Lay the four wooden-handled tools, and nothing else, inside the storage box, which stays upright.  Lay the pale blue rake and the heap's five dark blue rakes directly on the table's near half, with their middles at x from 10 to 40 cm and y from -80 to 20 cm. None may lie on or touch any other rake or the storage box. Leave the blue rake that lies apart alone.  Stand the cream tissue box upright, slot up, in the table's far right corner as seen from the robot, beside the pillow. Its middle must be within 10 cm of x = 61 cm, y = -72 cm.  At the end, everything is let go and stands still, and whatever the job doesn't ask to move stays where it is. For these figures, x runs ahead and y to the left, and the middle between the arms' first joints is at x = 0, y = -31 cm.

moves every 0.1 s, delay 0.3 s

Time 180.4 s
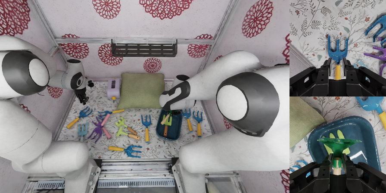C550 R547691367496600496579500439019e565545291 L388686386483598486582506443023e411549305

R499543497
R498534498
R497526500
R497516503
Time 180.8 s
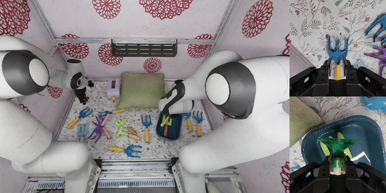C550 R548700367498600497579500439019e563547301 L388686386483598486582506443023e411549305

R497509503
R497504503
R497502503
R497502502
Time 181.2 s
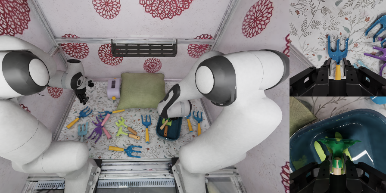C550 R548708366498600496579499439019e560550311 L388686386483598486582506443023e411549305

R498502501
R498502501501500500514
R499502500500500500512
R499502499500500500512
